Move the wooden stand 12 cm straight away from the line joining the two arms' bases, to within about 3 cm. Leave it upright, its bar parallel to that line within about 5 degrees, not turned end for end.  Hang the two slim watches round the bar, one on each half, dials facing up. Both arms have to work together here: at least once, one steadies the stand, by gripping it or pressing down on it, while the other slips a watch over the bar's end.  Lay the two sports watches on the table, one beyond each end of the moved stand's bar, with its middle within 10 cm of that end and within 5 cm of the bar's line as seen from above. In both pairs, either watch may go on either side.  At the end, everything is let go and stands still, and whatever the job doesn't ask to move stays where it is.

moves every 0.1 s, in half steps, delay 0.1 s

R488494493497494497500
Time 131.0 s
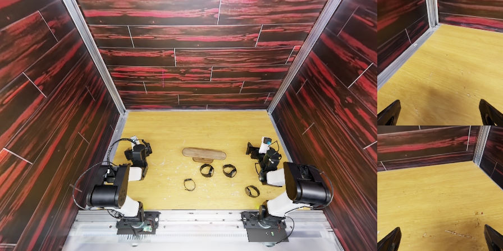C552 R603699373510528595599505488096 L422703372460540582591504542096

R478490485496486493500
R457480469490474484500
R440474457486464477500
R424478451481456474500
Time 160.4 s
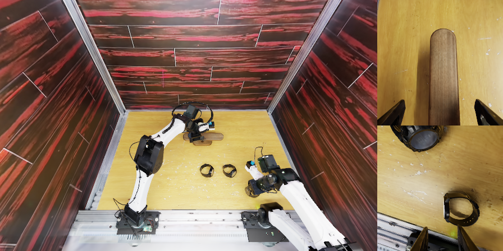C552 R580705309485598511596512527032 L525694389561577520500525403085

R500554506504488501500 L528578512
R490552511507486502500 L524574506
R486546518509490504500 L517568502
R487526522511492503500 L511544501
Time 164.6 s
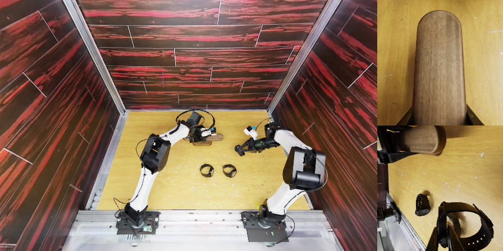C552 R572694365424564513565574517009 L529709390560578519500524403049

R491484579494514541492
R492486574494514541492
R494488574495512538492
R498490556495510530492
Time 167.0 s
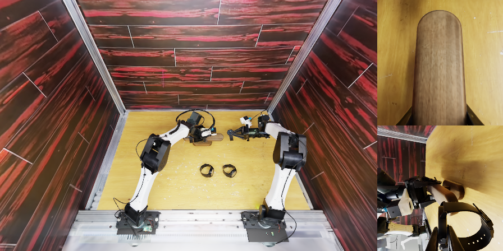C552 R566694389408533520535593507009 L529709390560578519500524403049

hold
hold
hold
hold
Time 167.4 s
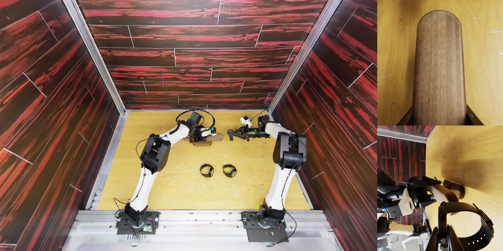C552 R566694389408533520535593507009 L529709390560578519500524403049

R492500500 L500502500
R484500500 L500506500
R482502500 L500504500
R475502498 L500506500
R472502497 L500504500
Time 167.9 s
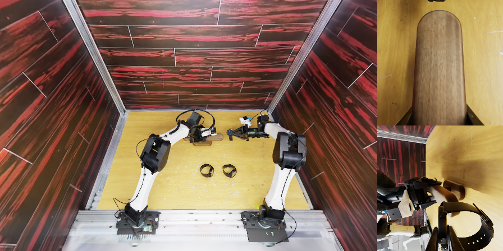C552 R564694389408533520535594505009 L529709390560578519500524403049

R470498497 L500506500
R468494498506500499492 L500506500
R469490499508500498492 L500506500
R473484500510502498492 L500504500
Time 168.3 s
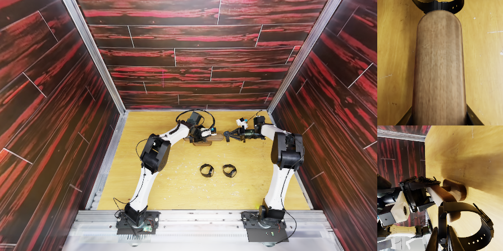C552 R560698388407533518533594501009 L529709390560577519500524403049

R476480502512502497492 L500504500
R476478502513502495492 L498504500
R474480504513502495492 L498504499
R472484503513502495492 L498504499
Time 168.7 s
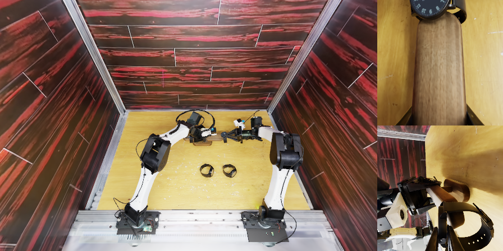C552 R556698388407532518532595501009 L529709390561577519500524403049

R472488505511502493492 L498504499
R467488506511502493492 L497504497
R462490505511504493492 L495504497
R464490503511504493492 L495504497
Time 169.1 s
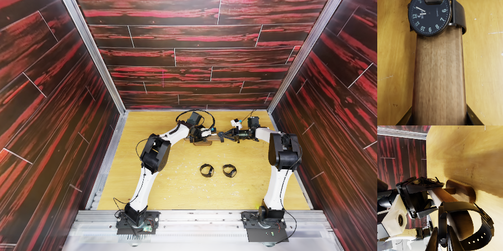C552 R551698388406531517532595502009 L530709390561577520500525403049

R470492503510504491492 L495504497
R475492506508506492492 L497504497
R479492507508506492492 L497504497
R483492504508506492492 L495504497
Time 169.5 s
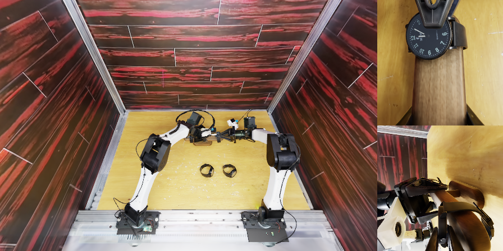C552 R547698388406531517532595503009 L530709390561577520500525403049

R483494504508506492492 L495504497
R483494504508506492492 L497504497
R484494504508506492492 L497504497
R491494504510506491492 L498504499
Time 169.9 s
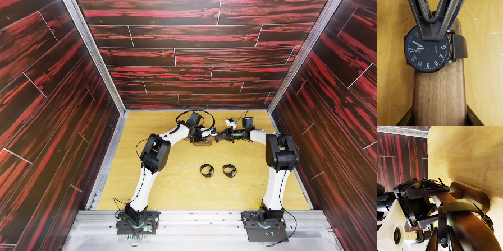C552 R544698389406531517531595503009 L530709390561577520500525403049

R495494503510506491492 L496504499
R499494504508506492492 L496504499
R499494504508506492492 L498504499
R501494504508506492492
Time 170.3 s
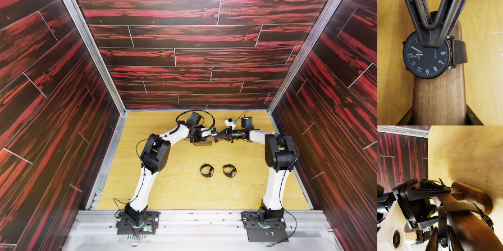C552 R543698389406531517531595503009 L530709390561577520500525403049

R499494502508506492492
R501494504508506492492
R501496504507504494492
R501496504505502497492
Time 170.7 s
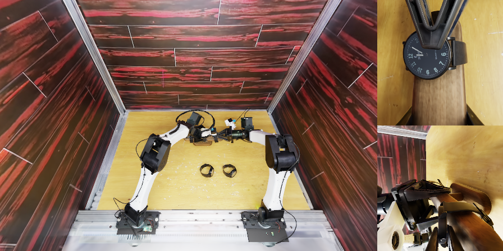C552 R543698389408533519535594504009 L530709390561577520500525403049

R501496504
hold
hold
hold
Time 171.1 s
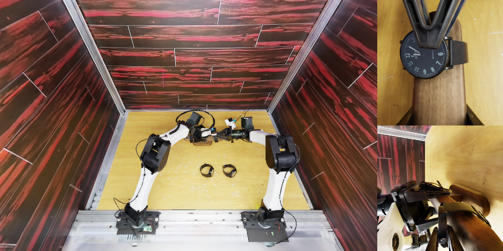C552 R543698389408534520536593505009 L530709390561577520500525403049

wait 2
R500498498500500502514 L498498500
R500498498500500502509 L498494500
R506498492500500502506 L498494500
R511496487 L500494498
R521494476 L500494500
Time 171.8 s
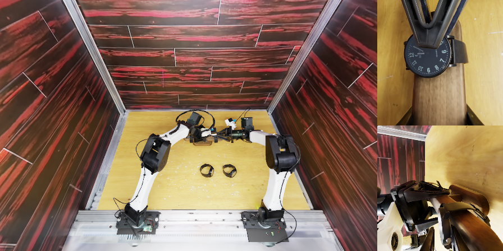C552 R543698388408534521536593505017 L529709390561577520500525403049

R527494467 L500494500
R536484464494506491500 L500494500
R542478461487514483500 L500494500
R540466463481520472500 L500496500
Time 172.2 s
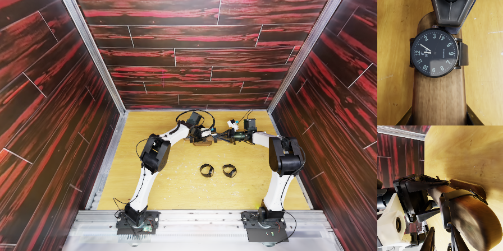C552 R547695384410537523539592504017 L529709390561577519500524403049

R540466463475526465500 L500496502
R541484457470528462500 L500496502500500500540
R541500451465532459500 L502496501500500500540
R534522440463534460529 L505492505501502498526
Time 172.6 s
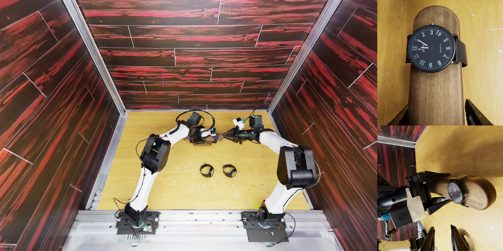C552 R552686379421553532554584495017 L527710388558580517500521402087

R528538431461534460529 L513484511506502492500
R520552425459534459515 L506468509508502492500
R519554429459536459500 L500456498506502492500
R523548436464536462500 L487430491502498493500
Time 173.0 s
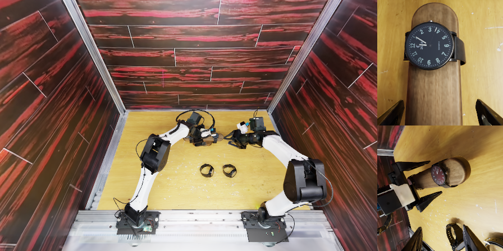C552 R554688369438571534567570476046 L528709389558580518500521402088

R524544440468534465500 L479404483500494494500
R526540448471532468500 L474390480499490494500
R523538451472528470500 L473382484494482493500
R523536451474528469500 L472388488489476497500
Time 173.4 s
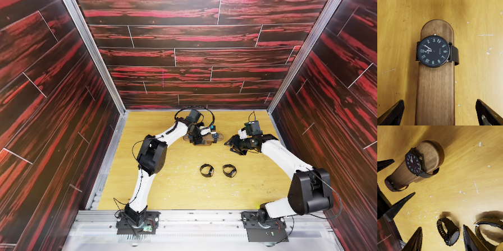C552 R556691361454582534573557462046 L526698386558579519504520402088

R522536449474528469500 L473388492487470497500
R522532457478522477500 L476412494489476499500
R524530457477524475500 L471410484487472499500
R525532452477526473500 L468406477485468498500
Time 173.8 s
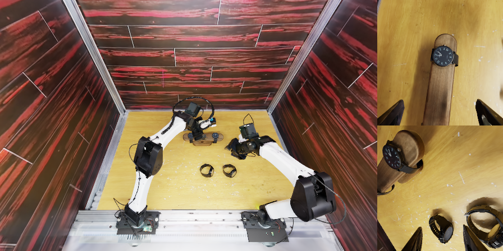C552 R557693356466588531574546452046 L524686386556580520516514402088

R522532447476526471500 L468402477485468498500
R523530445476526471500 L469448477487466497500
R528530446476528469500 L469500477487466497500
R528530446475528467500 L471552474484466500500
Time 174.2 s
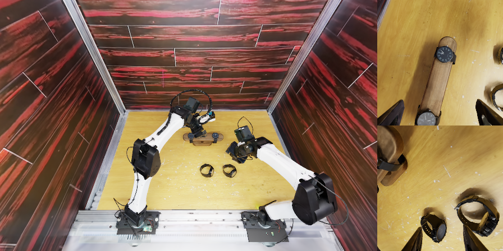C552 R557695350478594527574534443046 L520679382553582522531505405088

R526526456479524474500 L483546490491474498500
R529524460481524474500 L495540503497476495460
R528522462483524473500 L499526511502476493460
R525520461483520473500 L500526510502476493477
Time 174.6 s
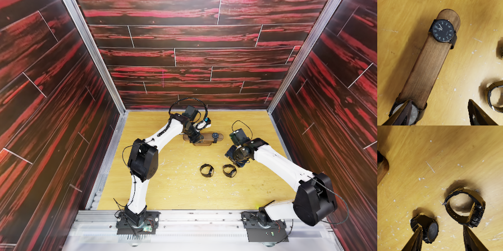C552 R557697345489596524572524435046 L516693379547586519544496410049

R524520463484520475500 L500518510502478493500
R525518469484518477500 L504508509504482493500
R523518476485514481500 L506498509506488492500
R522518474484514479500 L507490504507494494500
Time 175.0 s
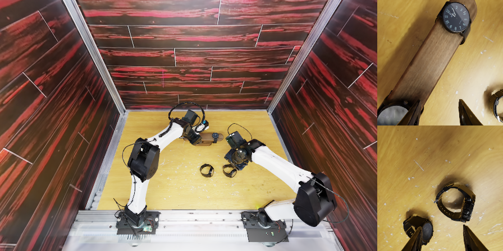C552 R558698341496598521569518430046 L515699380545586521552494415046

R520518472484514477500 L507482504509498494500
R519518470484514475500 L507480502509500496500
R520516472484516477500 L506482500507500496500
R521512476486516477500 L504482499507500496500
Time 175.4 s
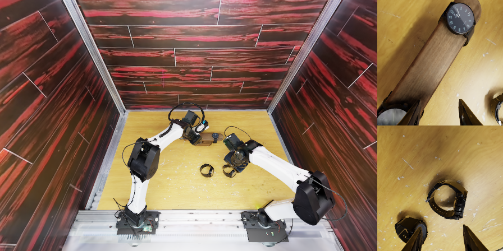C552 R559699338502599517567511427046 L516699380546586523554494416046

R521512476486516477500 L504480499505500497500
R521510478488514478500 L502482501505500497500
R520508483489510480500 L503488503
R519506487490508484500 L500496502
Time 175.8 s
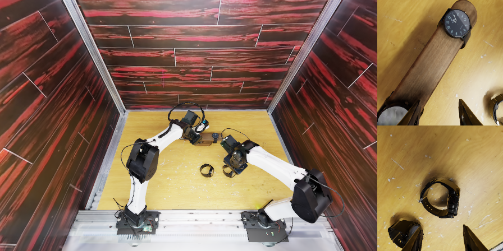C552 R559700336507599514564506424046 L516696380547584525553495416046

R518506489490506486500
R516506492492506485500 L500504498
R516506492492504485500 L500504498
R516506492492504485500 L500504498
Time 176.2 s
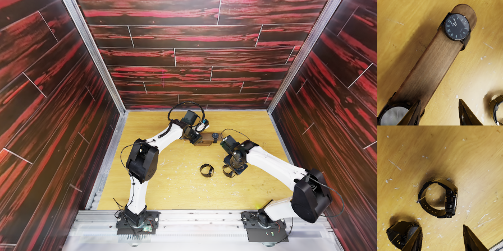C552 R560700335509599513563504423046 L516696380548584526553495416046

R515506492493504489500 L500504498
R511502495494502493500 L500504498
R507500496
hold
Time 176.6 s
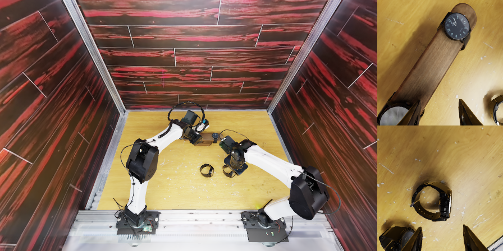C552 R561701334514599510562499422046 L516696380548584525553495416046

hold
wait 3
R506518500
R514536499502500500500
R516562498
